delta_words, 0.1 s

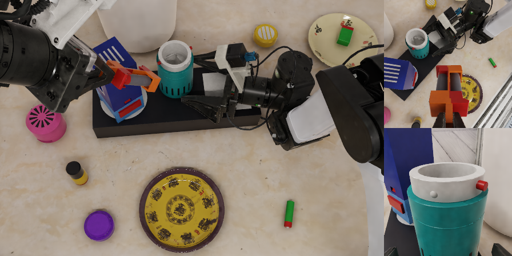R 15 661 402, -98 2 20, 20 3 98, 86. L -100 411 258, 53 78 33, 70 -19 -69, 5. Camera 745, 2 91 42, 100 -2 0

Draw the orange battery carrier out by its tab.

R right 17 up 13 near 3 tipaway 2 tipleft 1 open 1 L right 0 tipaway 0 close 5
